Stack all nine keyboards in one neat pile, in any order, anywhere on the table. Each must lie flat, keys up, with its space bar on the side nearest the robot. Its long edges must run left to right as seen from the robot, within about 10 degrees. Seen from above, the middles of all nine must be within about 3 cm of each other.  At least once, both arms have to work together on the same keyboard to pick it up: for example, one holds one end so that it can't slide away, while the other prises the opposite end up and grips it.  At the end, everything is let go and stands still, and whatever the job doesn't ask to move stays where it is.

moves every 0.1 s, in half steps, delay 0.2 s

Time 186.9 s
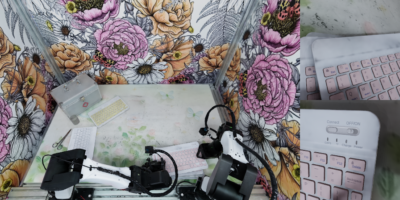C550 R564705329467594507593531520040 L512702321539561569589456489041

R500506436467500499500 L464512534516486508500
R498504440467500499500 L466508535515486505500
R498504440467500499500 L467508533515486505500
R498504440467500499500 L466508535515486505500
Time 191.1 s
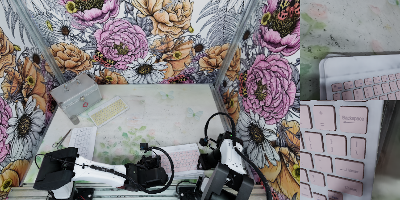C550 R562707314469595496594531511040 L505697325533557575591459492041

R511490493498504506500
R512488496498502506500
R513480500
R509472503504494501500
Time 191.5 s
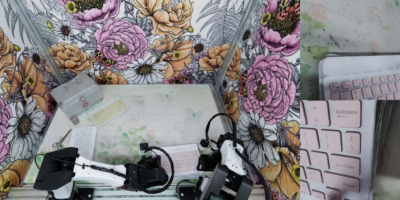C550 R562707313467594495594533506040 L506697325533557575591459492041

R508470503504494501500
R504472499
R503474499
R503474497 L497504501
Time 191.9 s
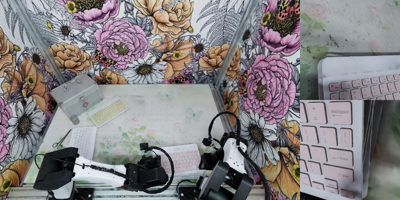C550 R564704314467594496594534507040 L506697325533557575591458492041

R504474499
R503480497
R501486496
R501490496
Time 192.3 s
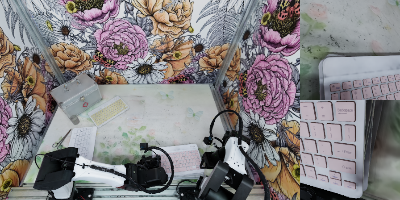C550 R564701314466594496594534508040 L505697325533557575591459492041

R503492499
R502492501
R502494501
R502496501
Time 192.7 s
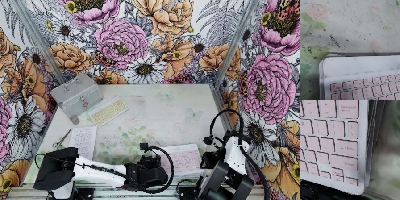C550 R564701314466594495593535508040 L505697325533557575591459492041

hold
hold
hold
hold
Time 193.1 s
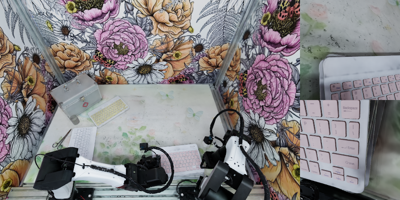C550 R564700314466594495593535509040 L505697325533557575591459492041

L483500524498502506500
L464500547496504511500
L451496565496506516500
L452484568495508515500
L460478564495512513500
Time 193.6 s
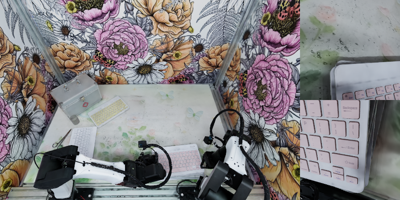C550 R564700314466594495593534509040 L499700332527561574593464495041

L478480539497514509500
L474488537496516511500
L472490543495516513500
L463488557495516515500
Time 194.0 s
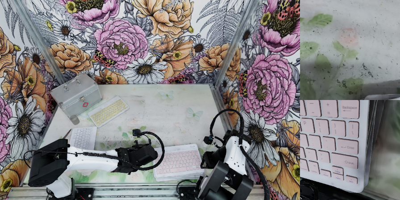C550 R564700314466594495593534509040 L492699342525565572595470495041

L474484544499512510500
L475486540498514512500
L472488543497516514500
L460488558495516515500
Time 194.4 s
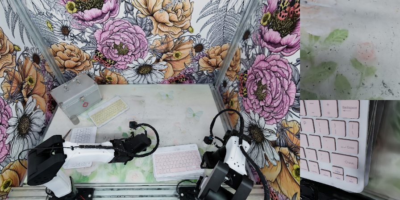C550 R564700314466594495593534509040 L486699351522568570597476494041

L469486546498512512500
L476482542499514510500
L479478548498516512500
L471478562496516511500
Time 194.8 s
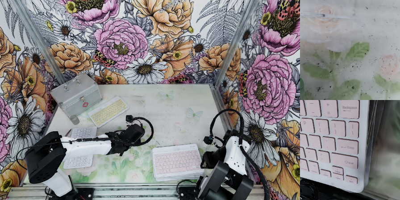C550 R564700314466594495593534509040 L478701359517572567598483493041

L479476552499512508500
L481486548498514512500
L478496549495516515500
L471498564494516517500
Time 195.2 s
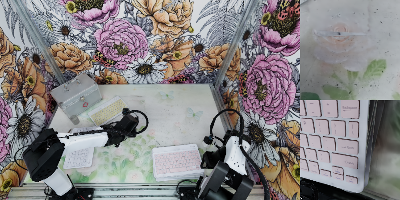C550 R564700314466594495593534509040 L471699368515574565599487491041

L475498553495512513500
L479500548495514515500
L477500551495516515500
L470500566494516517500
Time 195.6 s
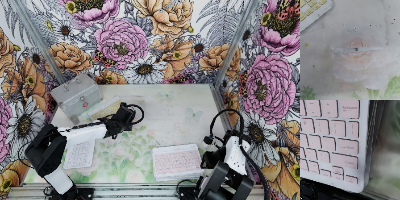C550 R564700314466594495593534509040 L464699377512577563599494489041

L473500552495512513500
L475502551495514513500
L475504553493516514500
L469504568492516516500
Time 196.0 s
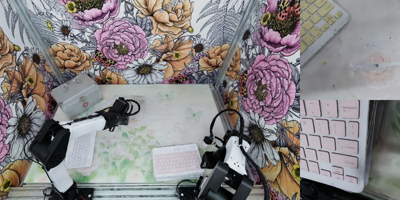C550 R564700314466594495593534509040 L457700386508580560599500487041

L474500554495512513500
L474502550495512513500
L471506551495514515500
L466508566492514516500
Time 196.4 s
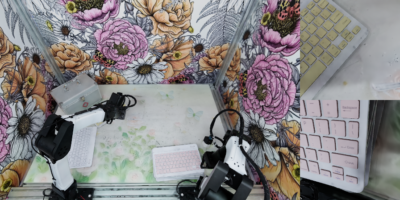C550 R564700314466594495593534509040 L451701395504582558599506484041

L470506553495510513500
L469508551493512514500
L471510551493512514500
L469510563493514514500
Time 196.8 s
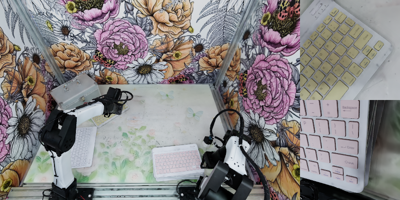C550 R564700314466594495593534509040 L444702404500583555598512482041

L471510551493510513500
L473512539493510513500
L485510531494510511500
L489508532495510509500
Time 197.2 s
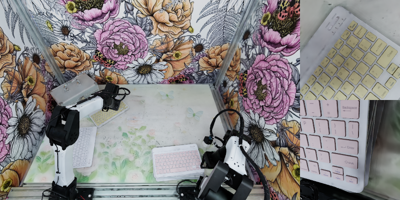C550 R564700314466594495593534509040 L438704413496585553596518479041

L487508529495508509500
L487508525495508507500
L491506520498506506500
L493506519498506506500
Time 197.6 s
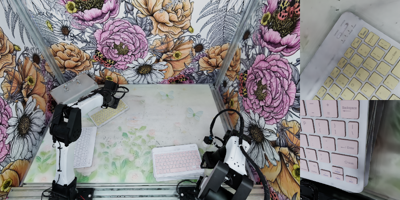C550 R564700314466594495593534509040 L436705417494585552595521476041

L494506521498506506500
L494504523498506506500
L493504521499504504500
L495504513
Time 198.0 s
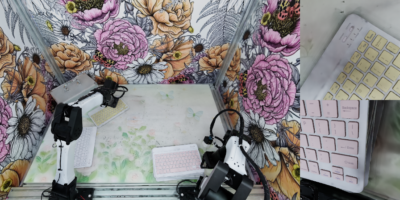C550 R564700314466594495594534509040 L434706419493586551594523474041

L500502511
L504502508
L506502508
L506502508
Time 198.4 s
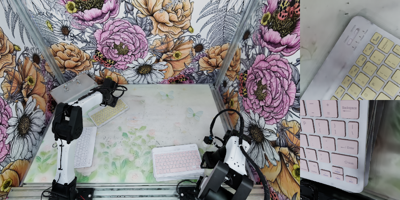C550 R564700314466594495594534509040 L433706420493586551594523474041

L504502508
L504502508
L503500503
hold
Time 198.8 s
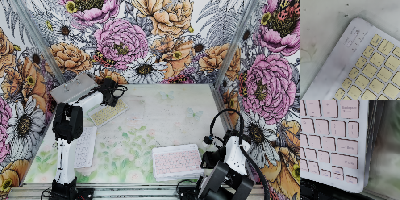C550 R564700314466594495594534509040 L433706421493586551593524473041

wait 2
L502526501
L502554501
L501572492496500501500
L497584480489500502500
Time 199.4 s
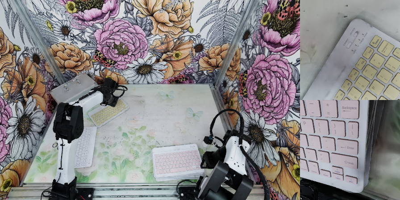C550 R564700314466594495594534509040 L434708422493586551593524473041

L497572471484502503500
L501558468484504503500
L511556457480506501500
L521558446477508500500
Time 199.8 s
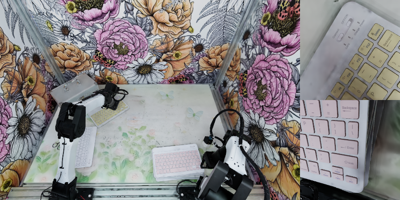C550 R564700314466594495594534509040 L433715420492587548593524472041

L534560436472510501500
L549562422470514500500
L560562409468516501500
L567562396466518501500
L566560386461518501500
L565560379459516502500
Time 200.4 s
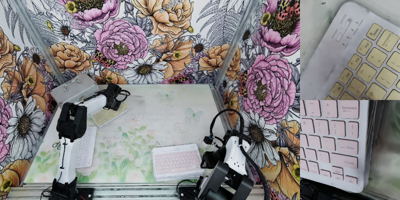C550 R564700314466594495594534509040 L438715418493587549592525469041

L559560377458516504500
L555560375458516504500
L548560371458514504500
L545560369457514506500
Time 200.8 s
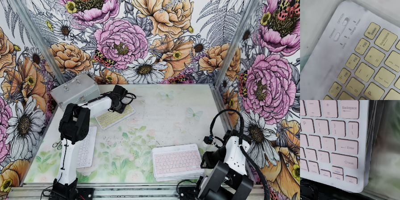C550 R564700314466594495594534509040 L448715412495588546589525462040

L543558367456514505500
L541558368455514507500
L538556369457514508500
L538556371461514507500
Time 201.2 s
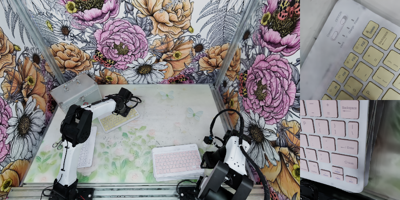C550 R564700314466594495594534509040 L456715405497590543586525456040

L534556370461514507500
L534556370461514509500
L531556371459514509500
L529554370460514511500
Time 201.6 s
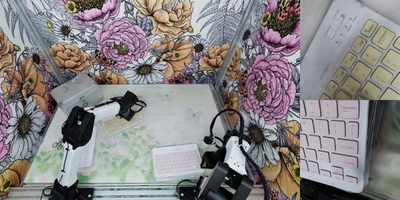C550 R564700314466594495594534509040 L463715398498591541583525450040

L528556370460514511500
L526554369460514511500
L524554368460514511500
L521554370460514511500
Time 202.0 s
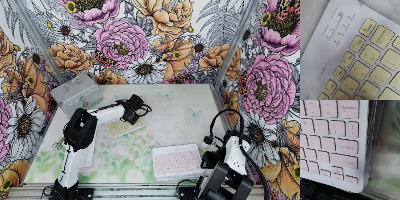C550 R564700314466594495594534509040 L470715391498592539580525445040

L519554369462514512500
L517552368464514511500
L514552365464514512500
L511552364461514514500
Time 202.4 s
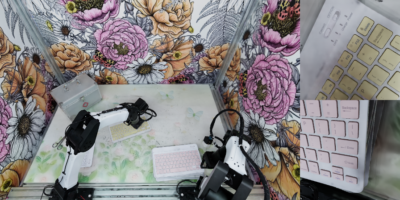C550 R564700314466594495594534509040 L476715384499593537576524440040

L511552368463512514500
L508552371463512514500
L502552375465512515500
L496552380465512515500
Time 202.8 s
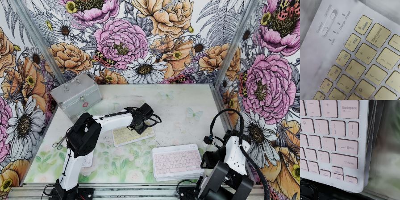C550 R564700314466594495594534509040 L483715375500594535572524435040

L487550395467508516500
L477548411468504518500
L474534442480500514500
L474518467490496511500
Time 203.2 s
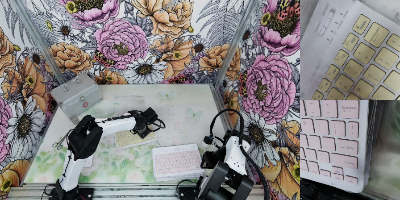C550 R564700314466594495594534509040 L486715370500594534569524432040

L479492475493496508500
L486468480496496505500
L486446480494496504500
L491422484
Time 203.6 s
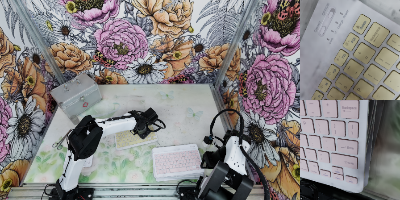C550 R564700314466594495594534509040 L485715369499595532569524431040

L495428490
L493446489
L492462487
L494468487
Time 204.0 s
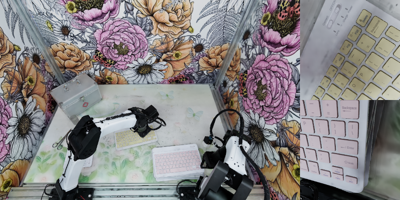C550 R564700314466594495594534509040 L485709368497595530568524431040

L497468490
L498468493504496495500
L500470494504498495500
L501480496
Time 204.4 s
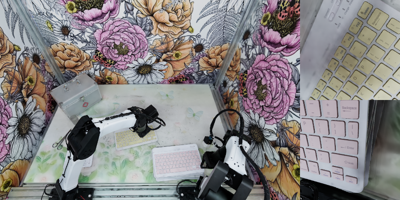C550 R564700314466594495594534509040 L484708367496595530569524431040

L498496495
L495508496
L494510498
L494510498
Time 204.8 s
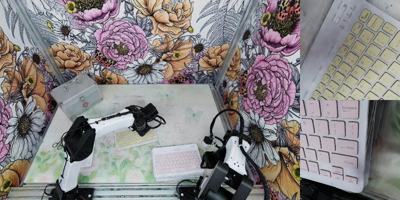C550 R564700314466594495594534509039 L485704367498595532570524432040

L496510499
L496508499
L498506499
L500506500
hold
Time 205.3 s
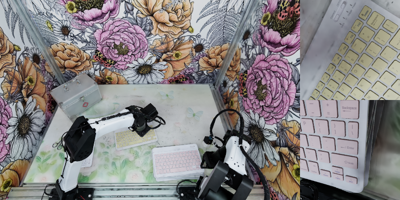C550 R564700314466594495594534509039 L484705367498595531570524432040

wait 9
R487498512 L492502499497494497500
R472498526 L482500498496488494500
R453496547500498500500 L470498494491478488500
R444494563502500501500 L461492490489470483500
R454494558501506503500 L467480497492472480500
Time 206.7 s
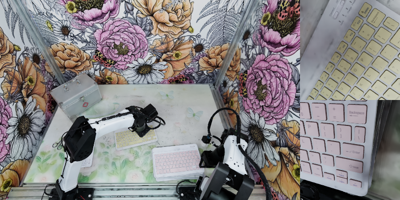C550 R561700316468594493594533513039 L483707366497596529571523433040

R451496561501510503500 L469466497494470476500
R445498565501510504500 L473460497495468473500
R442496568502506505500 L472464494494468475500
R440498572502508505500 L469468493492466474500
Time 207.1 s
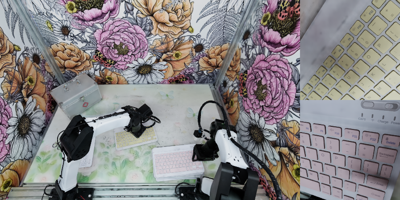C550 R553699324469595491593532516039 L477708364498597522581515443040

R438498573503508503500 L467472492492466474500
R436500571503506503500 L467474490492466476500
R436500573502504505500 L467472492492466474500
R435502574502504505500 L469472493492466474500
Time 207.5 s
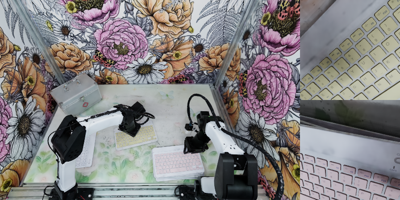C550 R544699334470595491593532517039 L470707363502599517590505457040

R438502571502504505500 L470474494492468474500
R435504570502502505500 L470476494492466474500
R434506572 L469478493492466474500
R433506567503500503500 L469478491492466474500
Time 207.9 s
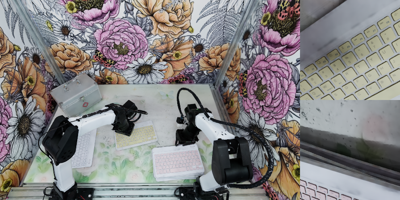C550 R535700344469595491593532518039 L464706362508599513596496472040

R433508567 L471478492492466474500
R433508567502500505500 L472478494492466474500
R436510566501500504500 L473480492492468474500
R436514566501498504500 L470484494492468474500
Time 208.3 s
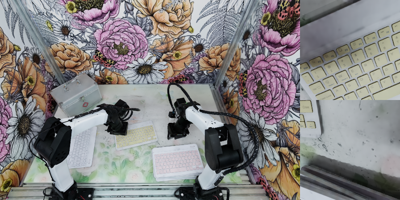C550 R525700354470595490593532520039 L457706360514599509599487489040

R432518565 L471486492492468474500
R434518559499498504500 L473486492494468476500
R434522559499496504500 L475488493494468475500
R437524558 L475488493494468475500
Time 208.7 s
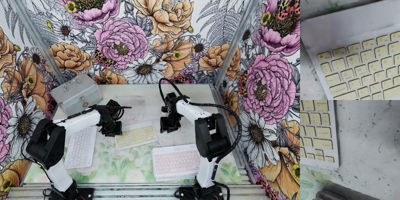C550 R516702364470595490592532521039 L451707359521598506597479507040

R441524553499496502500 L476490496494470475500
R456520533 L487486500497478480500
R472532513 L501500503501488485500
R485542501 L512510502502494488500
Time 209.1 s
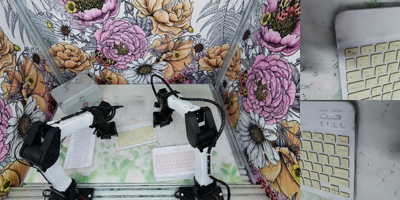C550 R507705374469595491592532524039 L446709358528596505593472523040

R490550499 L510520501503496491500
R491554495 L510520501503498492500
R491550495 L509520503502498494500
R489544496 L508520503500498494500
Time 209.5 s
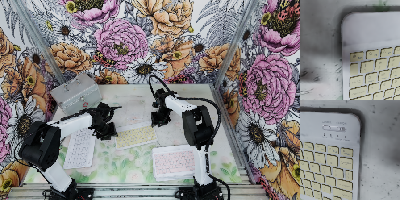C550 R506708374469595491592532523039 L446712358530595506592469524040

R488540498 L508520501500498494500
R489542496 L507520498
R489542494 L507518498
R492542493 L507518498
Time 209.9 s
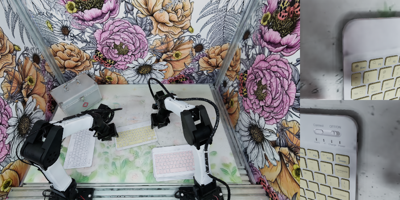C550 R506712374469595491592532524039 L447715359530595507592469524040

R492536493 L507512498
R494530494 L507508498
R494526494 L506504496
R494524494 L506502496
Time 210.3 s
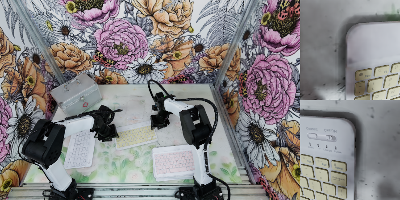C550 R505714374469595491592532524039 L447717359531595508592468524040

R494524492 L505502493
R494524492 L505502493
R494520492 L505502493
R496512494 L502502494
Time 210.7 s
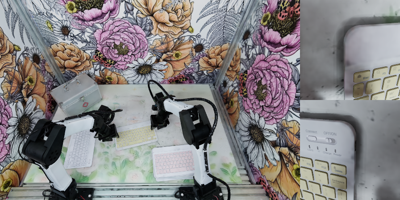C550 R505715374469595491592532524039 L447717359531595508591468525040

R496504499 L500502494
R496504499 L500502494
R496504499 L498502493
R496504499 L498502495
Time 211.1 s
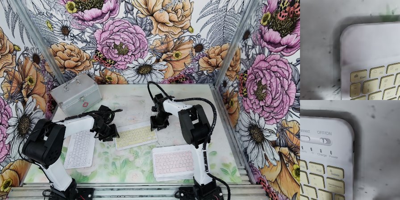C550 R505716373470595490592532523039 L448717359533594508591466525040

R496504499 L498504495
R496504499 L498502495
R496504499 L498502495
R499504497 L498502495
R499504497 L498502495
R499504497 L498502495
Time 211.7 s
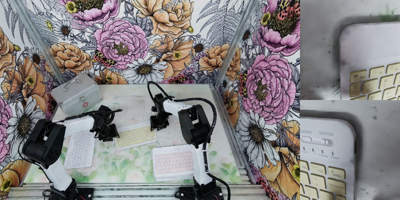C550 R505716374469595490592533523039 L448717359533594508591466525040

R499504497 L498502495
R497502497 L501502496
R493502495 L505500498
R489502494 L509500499
R487502495 L512500502
R491502495 L512500502
R497502497 L508500503
L505500504
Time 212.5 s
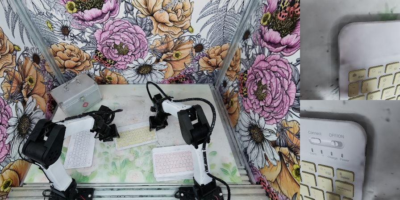C550 R503716373469594490591533524039 L449717359533594508591466525040

L504500506
L504500506
L504500506
L502500505
L502498505
hold
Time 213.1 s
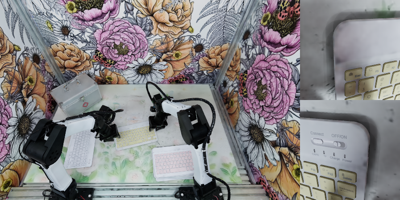C550 R503716373468594490591533524039 L449717359533594507591466525040

hold
hold
hold
R498500499 L501500503
